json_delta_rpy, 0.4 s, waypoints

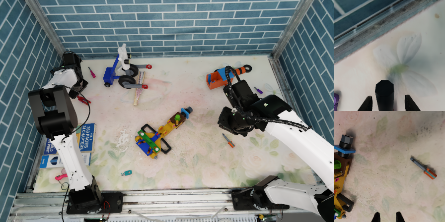R 233 -176 161, 30 17 -94, -37 -89 -28, 18. L 490 472 41, 26 43 -86, 86 -52 0, 39. Camera -100 31 833, 51 0 -86, -2 -100 -1

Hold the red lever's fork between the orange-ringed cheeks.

{"right": {"position": {"x": -0.5, "y": 0.3, "z": -0.3}, "rotation": {"roll": -0.1, "pitch": -0.2, "yaw": -0.1}, "grip": 0.19}, "left": {"position": {"x": -0.7, "y": 2.8, "z": -4.8}, "rotation": {"roll": -0.4, "pitch": 0.3, "yaw": -0.5}}}
